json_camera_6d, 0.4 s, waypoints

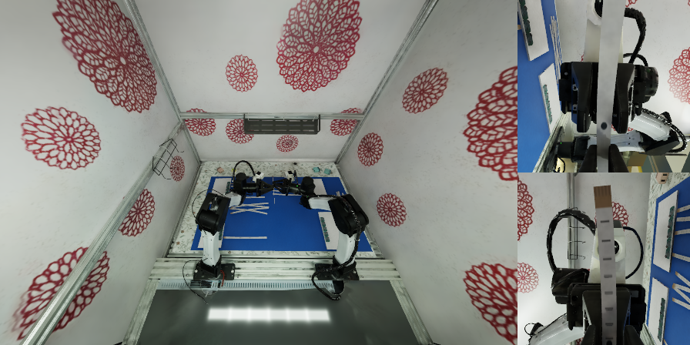R 94 68 852, -96 -21 17, 0 64 77, 19. L 73 89 833, 100 1 0, 1 -66 -75, 9. Camera 881, 0 -65 -76
{"right": {"position": [0.094, 0.068, 0.852], "rotation": [0.274, -0.742, 0.612, 0.000, 0.636, 0.771], "gripper": 0.019}, "left": {"position": [0.073, 0.089, 0.833], "rotation": [0.007, -0.754, 0.657, 0.007, -0.657, -0.754], "gripper": 0.009}}

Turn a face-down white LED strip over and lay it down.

{"right": {"position": [0.094, 0.067, 0.852], "rotation": [0.275, -0.742, 0.612, 0.000, 0.637, 0.771], "gripper": 0.005}, "left": {"position": [0.073, 0.089, 0.834], "rotation": [0.005, -0.752, 0.659, 0.008, -0.659, -0.752], "gripper": 0.004}}
